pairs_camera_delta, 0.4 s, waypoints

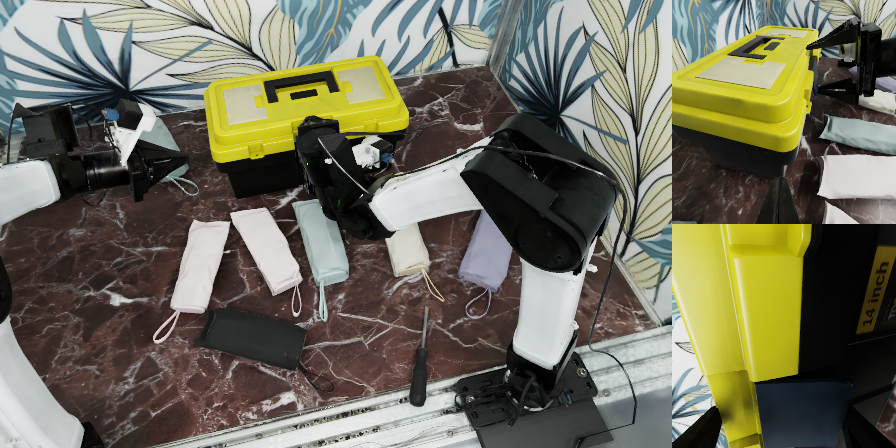R -37 -142 790, -24 -60 76, 8 77 63, 82. L -257 -108 753, 83 -22 51, 49 71 -50, 0. Camera 722, 0 -56 -83

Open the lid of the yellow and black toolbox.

R: position x=+3 y=+7 z=-10 rotation rx=-11.3 ry=+2.8 rz=-1.6 grip=-5 | L: position x=+0 y=+0 z=+0 rotation rx=+0.0 ry=-0.1 rz=+0.0 grip=+1
